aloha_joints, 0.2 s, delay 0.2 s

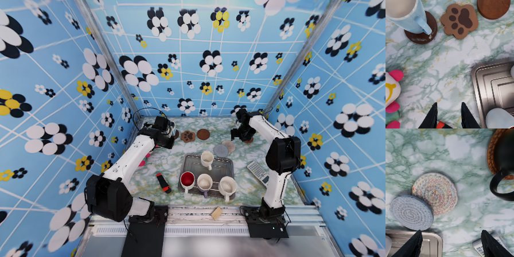R joints 9 120 105 -71 0 13, 419 -240 111, 7 0 -100, -7 -100 -1, 72. L joints -14 85 73 -53 2 4, 342 213 183, 39 -14 -91, -32 -95 1, 30. Camera -46 67 798, 64 1 -77, 0 -100 -1
[-0.238, 1.488, 1.279, -0.918, 0.043, 0.073, 0.32, 0.156, 2.093, 1.829, -1.232, 0.005, 0.219, 0.77]

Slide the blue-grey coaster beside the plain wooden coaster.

[-0.597, 1.093, 0.940, -0.945, -0.097, -0.174, 0.37, 0.375, 2.180, 1.808, -1.343, -0.076, 0.472, 0.98]
